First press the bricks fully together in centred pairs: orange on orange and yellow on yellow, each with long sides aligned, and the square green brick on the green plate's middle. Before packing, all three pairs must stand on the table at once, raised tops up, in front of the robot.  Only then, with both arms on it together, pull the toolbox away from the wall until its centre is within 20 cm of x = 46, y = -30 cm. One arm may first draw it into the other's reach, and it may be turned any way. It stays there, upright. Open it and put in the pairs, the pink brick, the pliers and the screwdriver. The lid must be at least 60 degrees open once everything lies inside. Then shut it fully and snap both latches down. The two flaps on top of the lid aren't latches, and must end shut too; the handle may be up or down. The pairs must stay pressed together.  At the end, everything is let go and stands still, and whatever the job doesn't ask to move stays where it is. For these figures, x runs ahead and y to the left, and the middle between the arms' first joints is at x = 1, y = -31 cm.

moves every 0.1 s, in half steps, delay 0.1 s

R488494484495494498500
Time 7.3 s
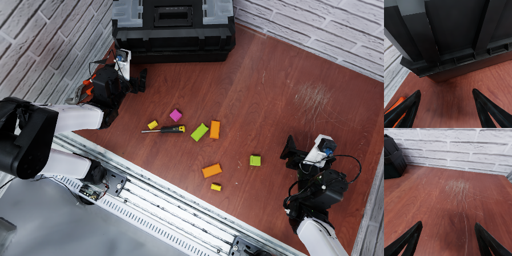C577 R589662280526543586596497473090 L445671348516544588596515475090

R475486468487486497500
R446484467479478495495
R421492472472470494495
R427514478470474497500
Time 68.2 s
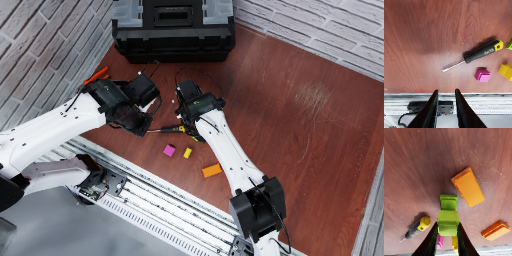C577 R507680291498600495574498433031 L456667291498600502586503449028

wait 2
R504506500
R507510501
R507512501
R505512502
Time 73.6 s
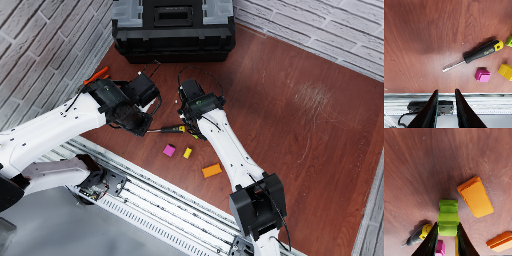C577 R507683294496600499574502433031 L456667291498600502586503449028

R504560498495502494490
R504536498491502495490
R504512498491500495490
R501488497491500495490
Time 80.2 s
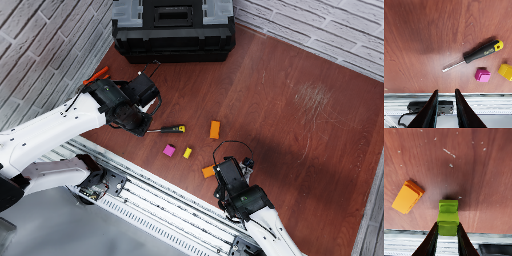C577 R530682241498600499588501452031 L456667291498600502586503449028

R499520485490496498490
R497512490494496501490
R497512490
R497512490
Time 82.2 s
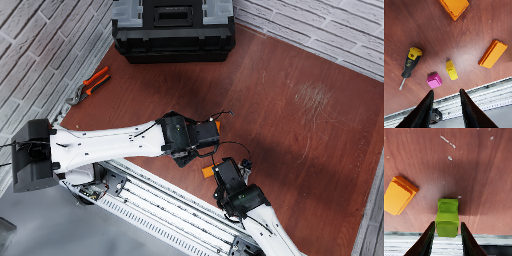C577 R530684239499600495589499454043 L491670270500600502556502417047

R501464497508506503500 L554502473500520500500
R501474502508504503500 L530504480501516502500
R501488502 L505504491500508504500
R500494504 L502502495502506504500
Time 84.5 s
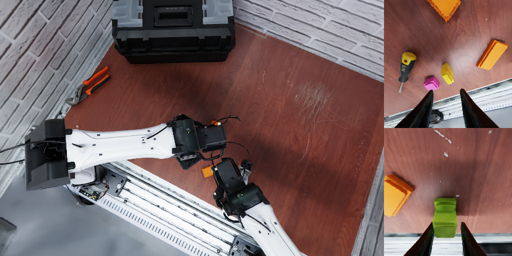C577 R530685239500600493588496453044 L493672270496600502553504415047

R499474503509500505500 L544494476499510494500
R500482500506500504500 L530498483498508496500
R503496496 L502502495
R504502494
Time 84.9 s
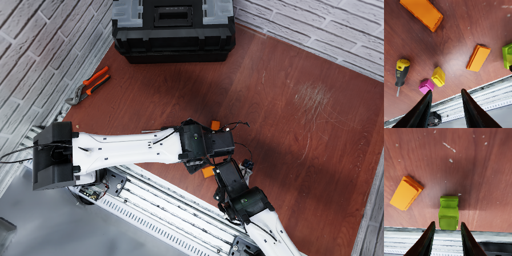C577 R529682240498600498588501453044 L499671266499600503548503412050

R504502494
R502504495
R503504496
R503504496
R503502496
R501502497
R501502497
R501502497
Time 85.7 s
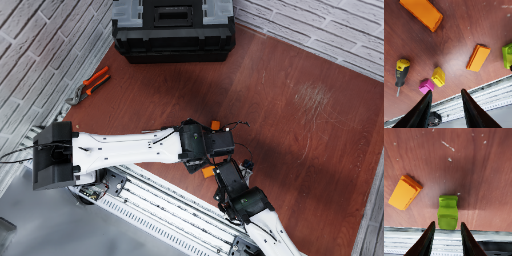C577 R530682240498600498588501453044 L499671266499600502548502412050

hold
R501502497
R501502497
R501502497
hold
hold
R501502497
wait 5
R505478497504504500500
R512454496512508501500
R533436499520512504500
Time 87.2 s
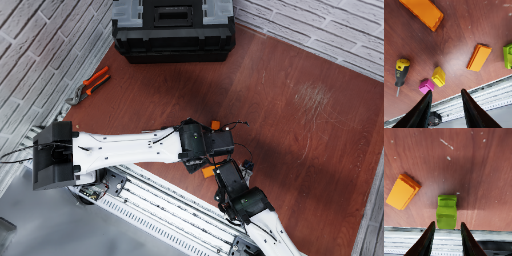C577 R530680239498600498588501453044 L498671266499600502548502413050

R554428505527516505500
R561440506523516502500
R572466509519514502500
R577484520520512504500
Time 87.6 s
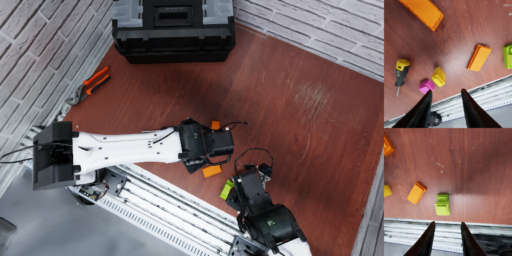C577 R539669240494599512583512446044 L498671266499600502548502413050

R575494525519512506500
R568486533525508510500 L516502492502504499500
R565476541529506513500 L531502482502510499500
R561472546531504514500 L542504477501514497500
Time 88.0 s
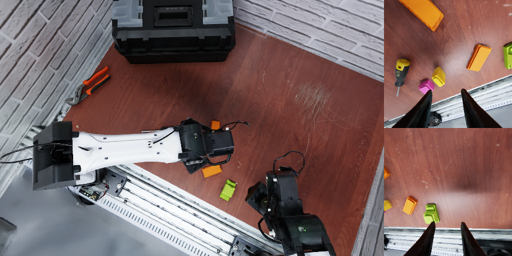C577 R554669240494598518575517436044 L499671266499600502548502412050

R553472545530502512500 L560506468501520497500
R542472544529498510500 L565510461500524500500
R536470540529498508500 L565510461500524500500
R528470539528498506500 L555508466501520502500
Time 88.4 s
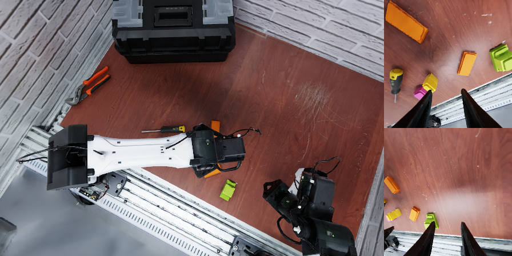C577 R563667243490596527570526433044 L508672261501600502540502408050

R518472536524496504500 L531506476501514502500
R508474534521494501500 L524510481501510502500
R502476530518494500500 L520514481502510504500
R501478529516496501500 L526516480502510504500
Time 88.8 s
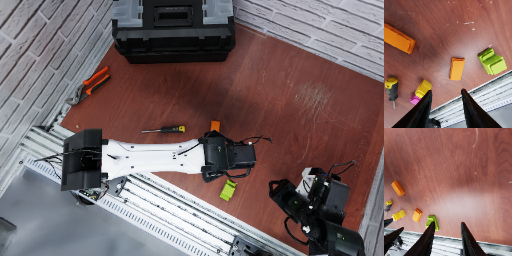C577 R565667244488595530570529435044 L512672259501600502535502406050

R503478528515498499500 L526516480501510502500
R504478527515500499500 L522514482501508502500
R505480524513500500500 L522514485501506502500
R504482521511500499500 L525514483501506502500
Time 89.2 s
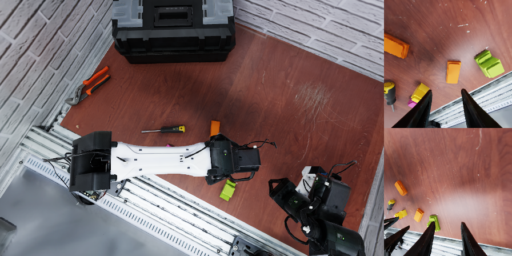C577 R565666245488593534570532436044 L515674258501600502533502406050

R503486514506500499500 L522514482501508502500
R502492508 L515512486501506502500
L510510488
L508508489
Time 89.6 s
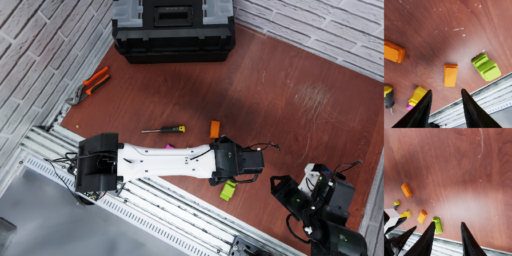C577 R566664247488592537570534438044 L516675257501600502531502405050

L509508491
L509508491
L507506492
L504504494
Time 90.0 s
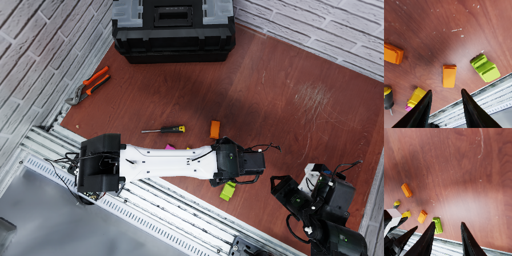C577 R566664247488592537570534438044 L517675256501600502530502405050

hold
hold
hold
hold
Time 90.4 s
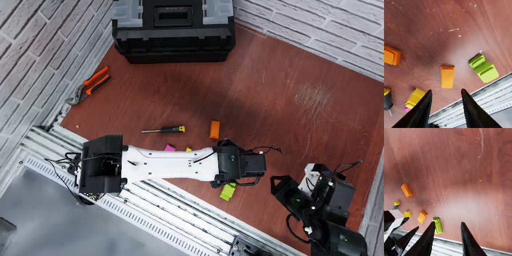C577 R566664247488592537570534438044 L517676255501600502530502404050

hold
L499530503502504499500
L498560501502506499500
L497558499500506500500
L500560500
L506550499
L506544499
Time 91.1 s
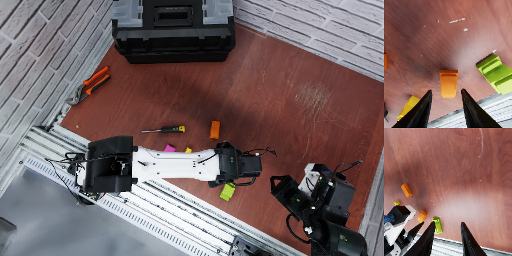C577 R566664247488592537570534437044 L517684255499600503527503404050

L503542501
L503530501
L503520501
L500512500499500498460
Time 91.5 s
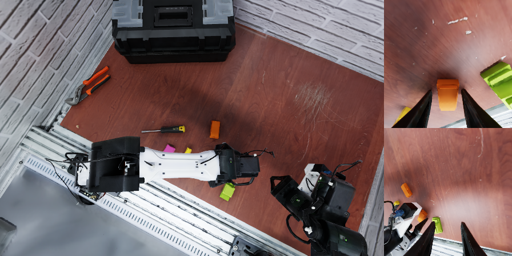C577 R566664247488592536570534437044 L517688255500600503527503404050

L498510501499500498460
L496510500500500500467
L494510501500500500470
L494510501501500502470
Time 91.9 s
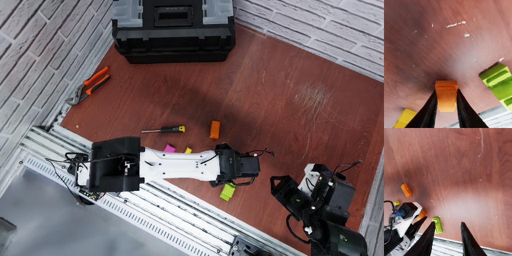C577 R566664247488592536570534437044 L518688255501600503527502404030

L491510500501500502470
L492500502501490502490
L492492502501482502490
L492478506499468503490
L495466509500456500490
L496458520500446500490
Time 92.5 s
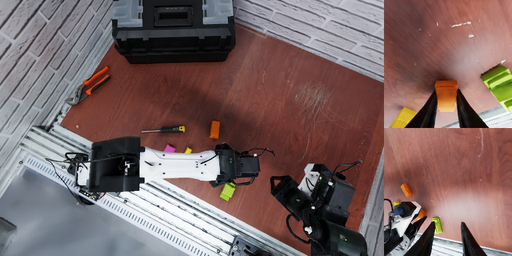C577 R566664247488592536570534437044 L517688255499600503536503407030

L502450526499442498490
L508450538500440496490
L507452550500440496490
L505454555500440496490
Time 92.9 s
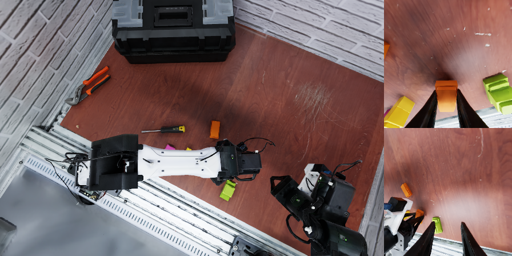C577 R566664247488592536570534437044 L517685260498600503557504418030

L503456556500440496490
L503456556500440496490
L503456556500440496490
L503456556500440496490
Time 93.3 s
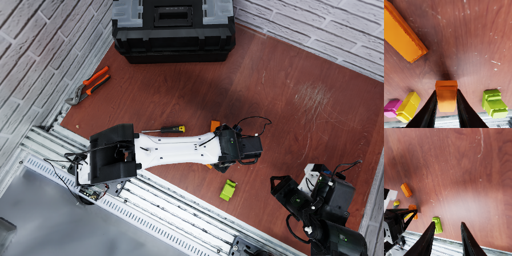C577 R566664247488592536570534437044 L518682268498600503577503437030

L502458553499444498490
L498468537499456498490
L497472530498462501490
L493478526498464501490
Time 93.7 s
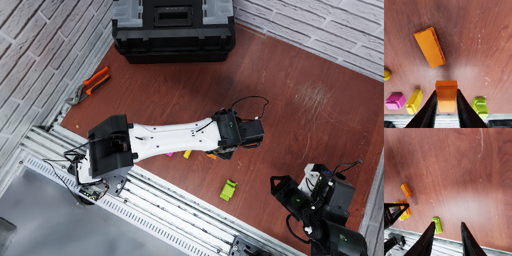C577 R566664247488592536570534437044 L518678275499600503589502455030

L495476527498466501490
L496480529498468501490
L496484520498476501490
L495490518498478501490
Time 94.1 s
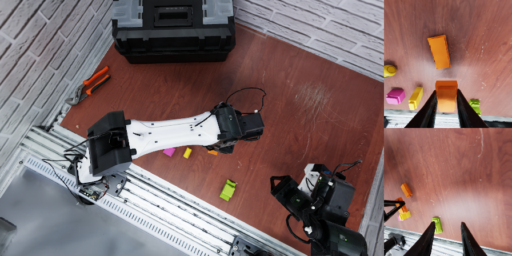C577 R566664247488592536570534437044 L519675279499600503594502466031

L494494519497478504490
L494496523497474504490
L495496525498474501490
L494494519498478501490
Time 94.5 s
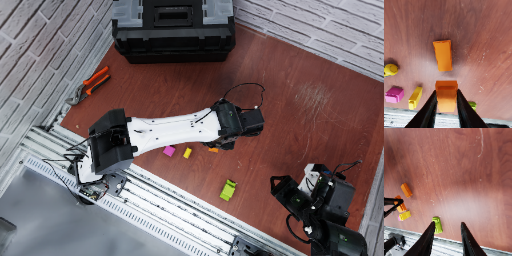C577 R566664247488592536570534437044 L518676281498600503597502474031

L495492512498484501490
L496492506498490501490
L496492506498492501490
L496492506498492501490
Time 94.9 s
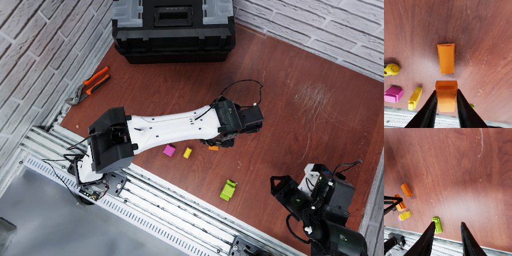C577 R566664247488592536570534437044 L518676282498600503597502478031

L496492506498492501490
L498494505498494501490
L499496503
hold
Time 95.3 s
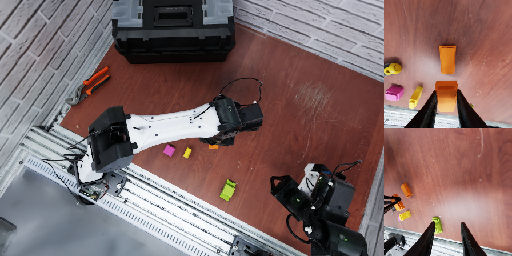C577 R566664247488592536570534437044 L518675283498600503598502481031

hold
hold
hold
hold
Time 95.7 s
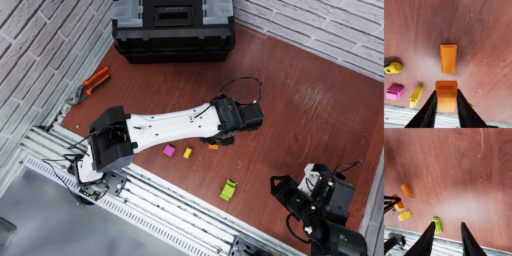C577 R566664247488592536570534437044 L517675283497600502598503481031

hold
L504508516
L506514530
L508520543
L509520545
L511516539503504496490
L512510530503506496490
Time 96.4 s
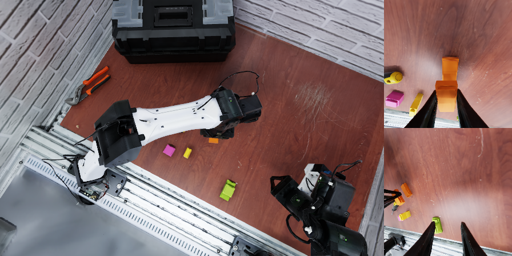C577 R566664247488592536570534437044 L518678290496600501599504484031

L514508524502506495490
L513506518502506495490
L511508517503506496490
L510510515503506496490
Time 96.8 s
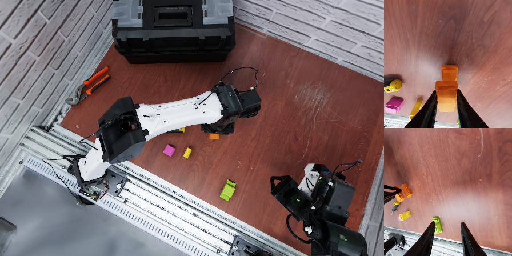C577 R566664247488592536570534437044 L518679292497600501599504483031

L512514514503506496490
L511514517503504496490
L510510515503504496490
L510506511503504496490
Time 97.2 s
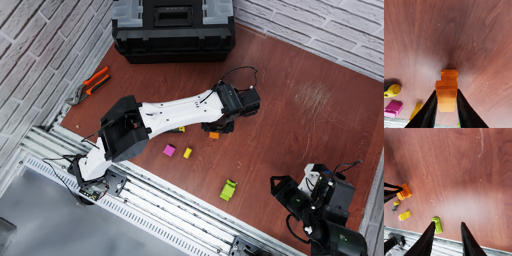C577 R566664247488592536570534437044 L519682294496600501598504483031

L511502508503504496490
L510500506502504495490
L509500505503504496490
L507500505503504496490
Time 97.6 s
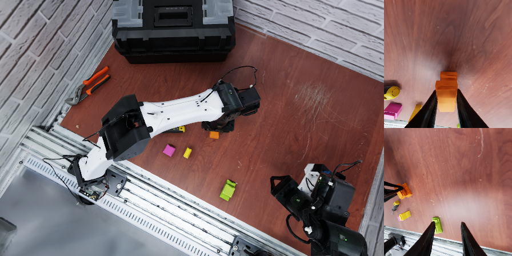C577 R566664247488592536570534437044 L519682294497600502598503483031

L504500504
L504500503
hold
hold
